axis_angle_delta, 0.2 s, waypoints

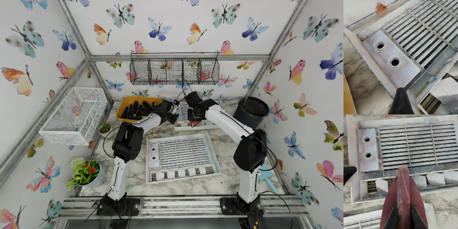R 453 -108 164, 51 -8 -85, -4 -100 7, 17. L 528 18 71, 56 -44 -71, -62 -79 0, 0. Camera -53 42 802, 63 0 -77, -1 -100 0

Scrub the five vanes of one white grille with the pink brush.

right position: -0.5 -0.6 -0.4; rotation: 0.18 0.69 0.70 1.3; gripper: 0.0
left position: -0.3 0.2 -0.7; rotation: 0.39 0.92 0.03 1.6
